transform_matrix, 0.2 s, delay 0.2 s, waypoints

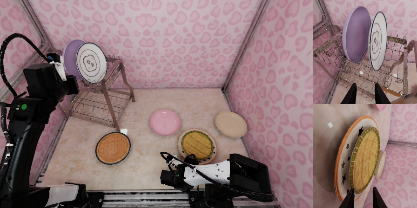R 176 -236 69, 79 -39 -48, 44 -20 88, 26. L 365 296 449, 93 11 -36, 11 -99 0, 30. Camera -130 -52 873, 64 0 -77, -1 -100 -1
right matrix: 0.436 0.436 0.788 0.176 0.900 -0.204 -0.385 -0.236 -0.007 0.877 -0.481 0.069; gripper: 0.026
left matrix: 0.362 0.112 0.925 0.365 0.038 -0.994 0.106 0.296 0.931 -0.003 -0.364 0.449; gripper: 0.030

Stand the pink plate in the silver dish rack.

right matrix: 0.463 0.456 0.760 0.152 0.886 -0.208 -0.414 -0.231 -0.031 0.865 -0.500 0.103
left matrix: 0.363 0.110 0.925 0.364 0.037 -0.994 0.104 0.298 0.931 -0.004 -0.364 0.449
